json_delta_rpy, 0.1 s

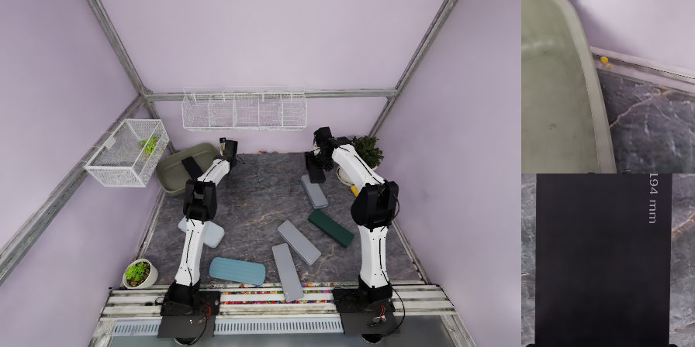R 530 -215 133, 40 -1 -92, 0 -100 1, 68. L 658 261 63, 70 36 -62, 35 -93 -15, 12. Camera -53 57 795, 63 0 -77, -1 -100 -1

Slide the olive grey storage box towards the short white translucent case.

{"right": {"grip": 0.29}, "left": {"position": {"x": -3.4, "y": -4.9, "z": 3.2}, "rotation": {"roll": 0.0, "pitch": 0.0, "yaw": -0.4}, "grip": 0.00}}
